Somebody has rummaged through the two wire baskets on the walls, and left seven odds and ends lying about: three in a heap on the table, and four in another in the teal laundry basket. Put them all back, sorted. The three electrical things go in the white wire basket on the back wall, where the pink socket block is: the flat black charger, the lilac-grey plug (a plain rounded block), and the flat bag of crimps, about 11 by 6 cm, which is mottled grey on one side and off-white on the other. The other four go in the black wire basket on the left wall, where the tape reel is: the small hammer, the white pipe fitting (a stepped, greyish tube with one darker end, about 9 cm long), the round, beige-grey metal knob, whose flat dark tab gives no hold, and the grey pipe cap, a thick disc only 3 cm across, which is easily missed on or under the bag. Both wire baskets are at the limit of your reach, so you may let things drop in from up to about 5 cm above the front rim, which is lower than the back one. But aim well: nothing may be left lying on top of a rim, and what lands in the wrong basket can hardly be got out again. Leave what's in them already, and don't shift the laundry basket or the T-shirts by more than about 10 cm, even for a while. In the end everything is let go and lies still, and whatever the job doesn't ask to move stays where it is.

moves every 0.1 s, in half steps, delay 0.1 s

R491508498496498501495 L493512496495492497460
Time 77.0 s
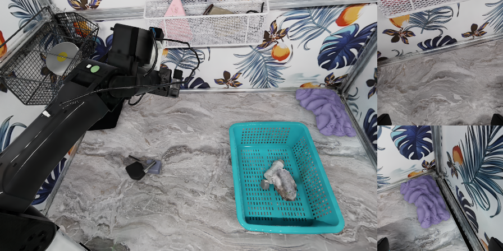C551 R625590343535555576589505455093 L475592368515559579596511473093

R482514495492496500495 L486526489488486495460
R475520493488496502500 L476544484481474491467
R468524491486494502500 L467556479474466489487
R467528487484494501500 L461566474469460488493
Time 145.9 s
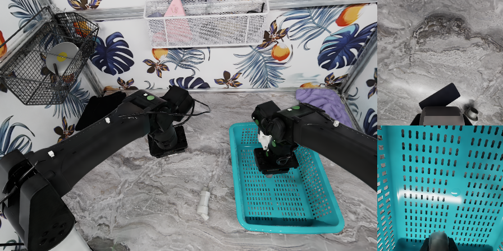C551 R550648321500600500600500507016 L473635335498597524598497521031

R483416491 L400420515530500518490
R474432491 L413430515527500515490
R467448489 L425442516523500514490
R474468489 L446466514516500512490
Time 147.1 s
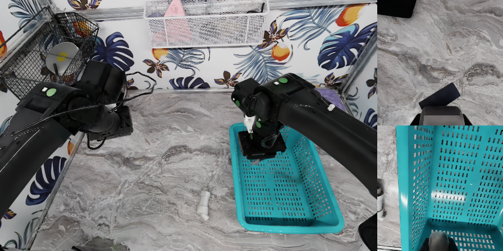C551 R535633324499600501600501509016 L441608338485584552597503523031

R453498510505506503490 L458426533532500503490
R448498515506506505490 L456424534533502505490
R437498519506504507490 L446416537535500504490
R448500513506504505490 L460426535532502503490
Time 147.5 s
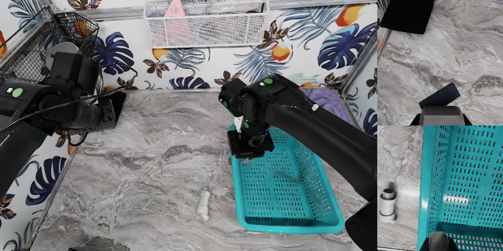C551 R528633325498600503600502509016 L433599340482579559597504524031

R448500513506504505490 L462422534534504502490
R444498517506506507490 L460422535534504502490
R435498519508504506490 L451412538536504502490
R448500513506504505490 L467420537534504500490
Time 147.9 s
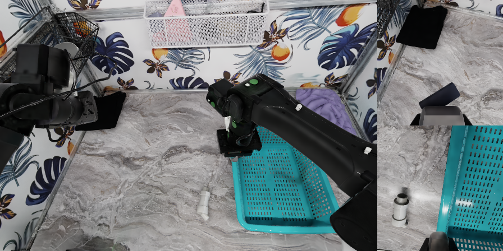C551 R521634327496600505600504509016 L424591341478572566596505526031

R447502512506504505490 L469416536535508500490
R446500514506506507490 L465414537538508501490
R438500516509504508490 L451406540540506503490
R447500512506504507490 L465414537538506501490
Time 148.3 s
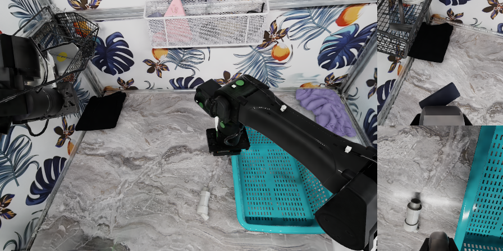C551 R514634328494600506599505509016 L416583343477566572596504528031

R436506515506504507490 L468414547538510503490
R421512521506504507490 L462414555538510503490
R407518524507504508490 L450410565541508505490
R428518511504504505490 L464424561537508504490
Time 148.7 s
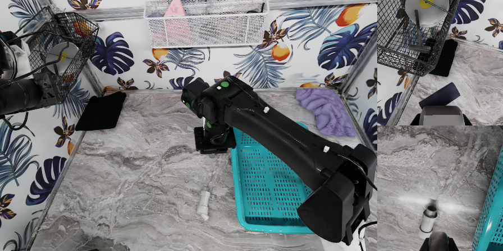C551 R504636331491599509599508510016 L407575345474557578596503529031

R445534506501504502490 L468440576528508502490
R452548506498506501490 L465450587519508501490
R445566512498506499490 L451448600515506500490
R451554510 L465462577513506500490
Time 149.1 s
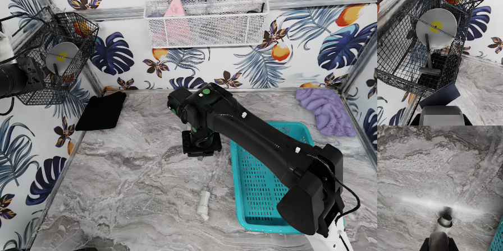C551 R497643332492599507599507509016 L400569355474552581595502530031

R460560506498504499490 L471478571508506500490
R470562505498504499490 L474486573508506498490
R471574507495504497490 L462480589508504498490
R474564504 L467488572508504498490
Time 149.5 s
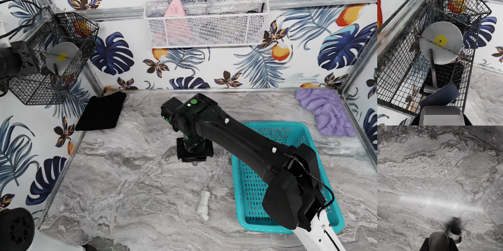C551 R494652333495600504600505508016 L395567364473552581595502530031

R477570501494502495490 L467502572506502498490
R477564501496502495490 L469506570506502498490
R477548501 L471494565508504500490
R479544500 L474512560508502500490
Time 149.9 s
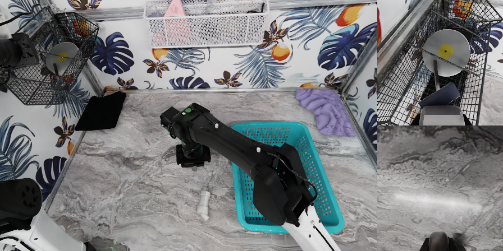C551 R493663333499600499600501508016 L390568373473554580595502532031

R481534499500502500490 L481528549504502499490
R484528501 L486526546506502498490
R487532498 L485520546510502499490
R487532498 L485518546511502501490
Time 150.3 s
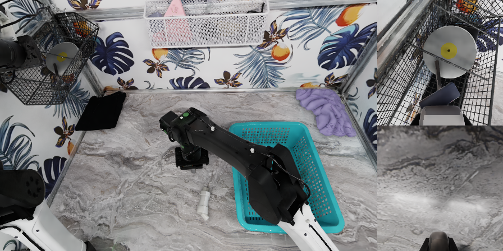C551 R492666333499600499600501508016 L388574375473557577595502532031

R489528497 L486518544511502501490
R490528495 L487502539515502502490
R490526495 L488496537515502502490
R488524495499502498490 L489492534517502501490
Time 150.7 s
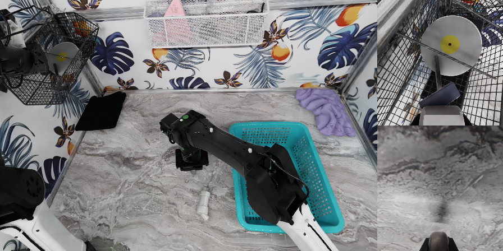C551 R492668333499600499600501508016 L388580377474561575595502532031

R489522497 L489490534517502501490
R491524497 L491492532515500502490
R489518497 L491482528517500501490
R487512498 L491478528517502501490
